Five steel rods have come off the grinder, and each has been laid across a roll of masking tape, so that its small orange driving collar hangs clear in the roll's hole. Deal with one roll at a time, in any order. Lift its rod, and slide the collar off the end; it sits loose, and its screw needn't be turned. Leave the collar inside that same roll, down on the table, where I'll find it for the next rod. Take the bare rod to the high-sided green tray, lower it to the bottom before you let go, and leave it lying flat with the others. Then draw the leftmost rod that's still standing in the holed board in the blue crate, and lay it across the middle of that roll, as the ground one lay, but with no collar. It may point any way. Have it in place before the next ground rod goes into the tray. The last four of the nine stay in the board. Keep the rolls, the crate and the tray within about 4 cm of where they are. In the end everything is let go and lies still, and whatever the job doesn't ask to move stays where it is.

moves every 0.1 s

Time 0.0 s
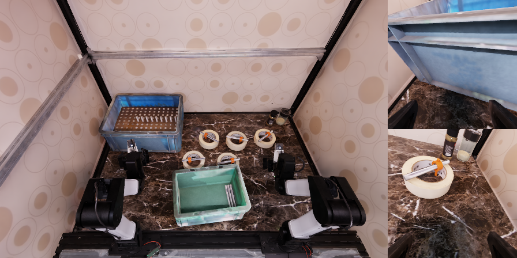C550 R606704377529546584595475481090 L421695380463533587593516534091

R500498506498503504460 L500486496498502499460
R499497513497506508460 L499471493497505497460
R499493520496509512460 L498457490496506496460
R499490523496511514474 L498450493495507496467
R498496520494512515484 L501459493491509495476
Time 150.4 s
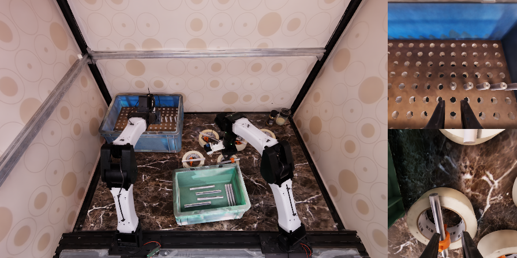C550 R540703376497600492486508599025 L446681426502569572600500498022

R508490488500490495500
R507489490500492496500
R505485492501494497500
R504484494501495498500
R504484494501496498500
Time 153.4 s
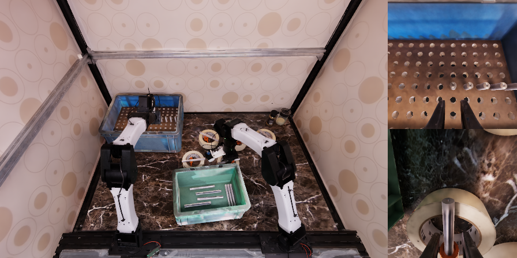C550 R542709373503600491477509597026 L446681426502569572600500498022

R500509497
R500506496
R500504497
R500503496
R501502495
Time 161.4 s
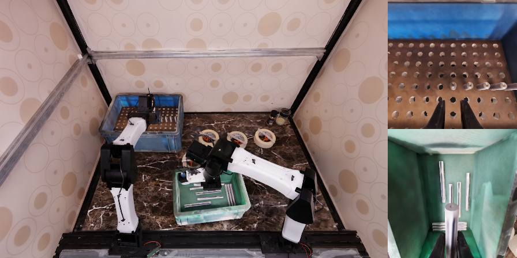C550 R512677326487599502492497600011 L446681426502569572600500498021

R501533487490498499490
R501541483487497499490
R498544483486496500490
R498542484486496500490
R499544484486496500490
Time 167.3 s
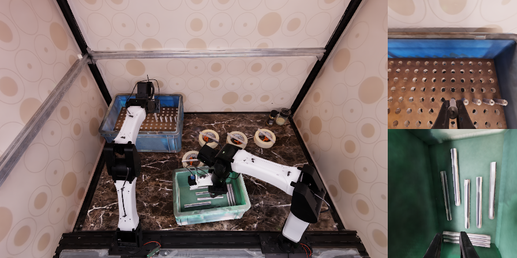C550 R519691324483597482500518598020 L446667432502570572600500498011

R528469526514515503500 L497466470492495493490
R521469523514512504500 L497472475494495493490
R521467523514512504500 L504470471495495492490
R523467524515513503500 L511472467495496490490
R528466527515515503500 L517465461495495488490
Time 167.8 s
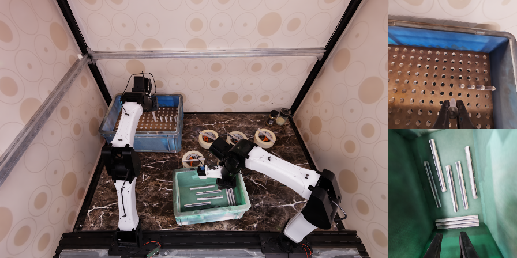C550 R528685331480598493513510599020 L445661425503576565600492505011

R524470523514513502500 L516460466499496490490
R524470523514512502500 L521450465501496489490
R525470524514513502500 L527448462502496488490
R530469527515515503500 L531448459501496486490
R526471524514513503500 L526457463501497488490
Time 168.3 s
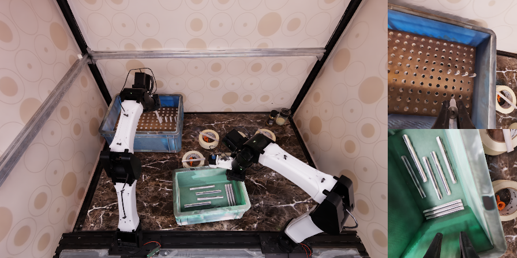C550 R536680338479598503526502597020 L451653417507578562598483510011

R526472523514513502500 L527460463500496488490
R527474526515513502500 L529464462499495487490
R532473530516515502500 L535465459498494486490
R526474526515513502500 L529467464499496488490
R525474526516512502500 L531471465499495488490
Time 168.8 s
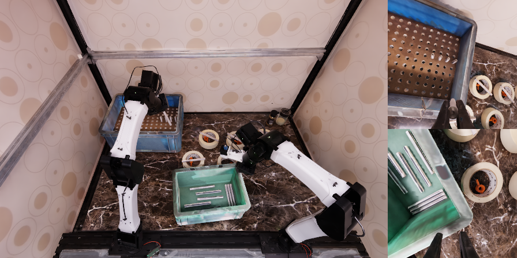C550 R548676345480597515541495591020 L464646407515579559594470516011

R527475528516513502500 L532476466497494488490
R532475532517515502500 L537482464495493487490
R526474528517512502500 L530484469496495490490
R525474527517511502500 L530489471495494490490
R527474528518512502500 L529494473494493490490
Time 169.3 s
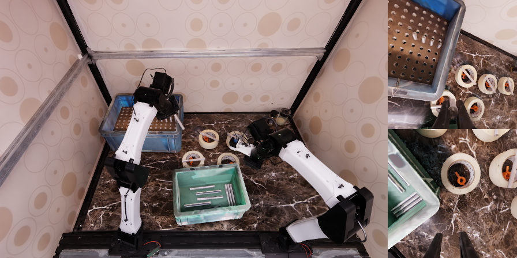C550 R556675352482596523552489584020 L476646400521581554590462522011

R533473532519514501500 L534499472492493490490
R527474527518511501500 L528498475493495492490
R527472528518511500500 L529505476491495492490
R529472529518511500500 L529512479490494492490
R535471533519514500500 L533519480488493492490
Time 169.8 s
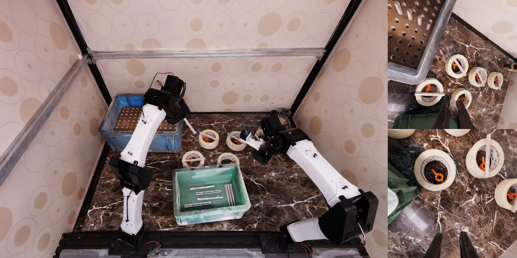C550 R567674360485593533564483575020 L487648394526583549584456531011

R528472527518512500500 L528518483489495494490
R516474519516507499500 L531521485489495494490
R508475513514504499500 L531525485487495494490
R505474510513503499500 L534529484486494494490
R505474509512503499500 L529524485488496495490
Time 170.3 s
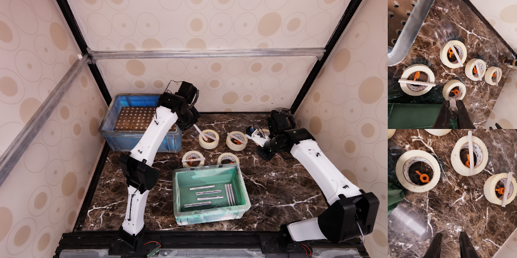C550 R573674365488591539570480569020 L499656391529587540579455541011

R504474508512503499500 L529524485488496495490
R505474508512503499500 L530524485488495494490
R504476507511502500500 L534528485487495493490
R503483506507502500500 L530524486488496495490
R501491505504501500500 L530526485488496495490
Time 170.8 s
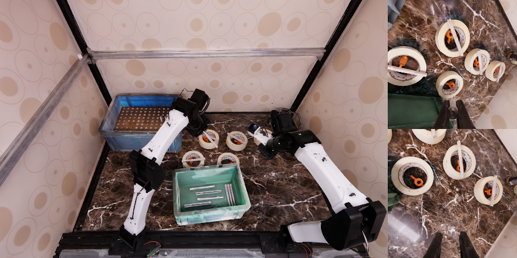C550 R574668366490587548571473565020 L512667387533590528574457551011

R500496504 L530526485487496494490
R499497503 L534526484487495493490
R499498502 L528521485488496494490
R499499502 L529526484487496494490
L528528483485496494490
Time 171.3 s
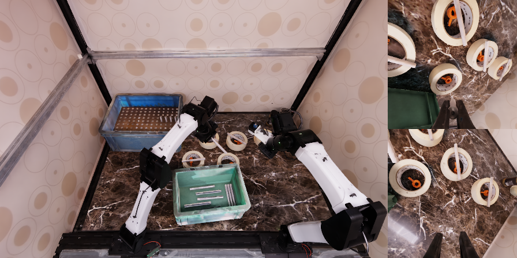C550 R574667367490586549571471565020 L522676384537591519569459560011

R499502500 L528528484485496494490
R499502500 L526527483486497495490
R499502500 L521523484486497495490
R500502500 L517515485488498495490
R500502500 L513513486489498496490
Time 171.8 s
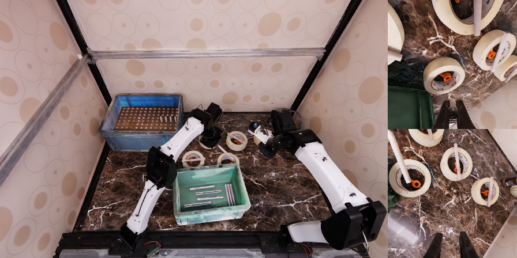C550 R574667367490586549571471564020 L529686382541591508565464567011

L511512486490499496490
L509509487491499497490
L508508487492499497490
L507510486491500498490
L506512486491500499490
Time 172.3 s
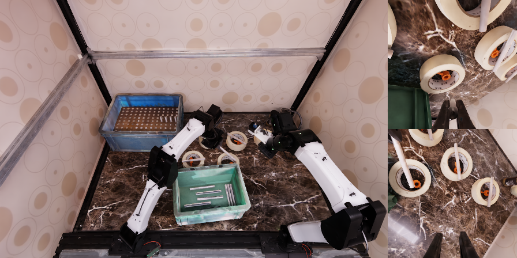C550 R574667367490587549571472564020 L531689382545589504562466570011

L506514485490500499490
L505510486492500499490
L504505487493500499490
L503502488494500499490
L502502487494500500490
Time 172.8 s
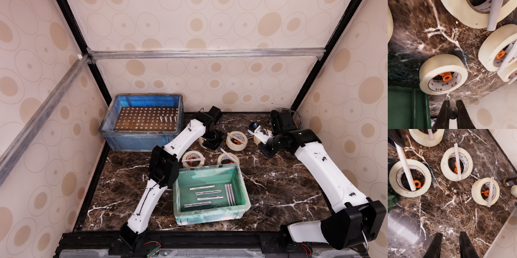C550 R574667367490587549571472565020 L533692381546589501561468572011

L502502488495500500490
L502503488495500500490
L501503489495500501490
L501501491497501501490
L500499494
